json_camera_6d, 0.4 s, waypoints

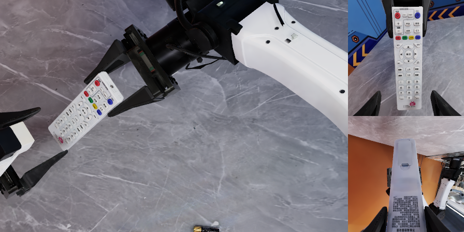R -94 -31 611, -82 55 14, 55 84 -5, 48. L -189 27 641, 74 -46 48, 54 84 -3, 71. Camera 768, 0 -32 -95
{"right": {"position": [-0.094, -0.031, 0.611], "rotation": [0.148, -0.036, 0.988, 0.548, 0.835, -0.052], "gripper": 0.048}, "left": {"position": [-0.189, 0.027, 0.641], "rotation": [0.392, -0.282, -0.876, 0.541, 0.840, -0.028], "gripper": 0.071}}

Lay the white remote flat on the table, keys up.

{"right": {"position": [-0.094, -0.031, 0.611], "rotation": [0.148, -0.035, 0.988, 0.547, 0.835, -0.052], "gripper": 0.004}, "left": {"position": [-0.158, 0.014, 0.662], "rotation": [0.362, -0.272, -0.892, 0.570, 0.821, -0.019], "gripper": 0.072}}
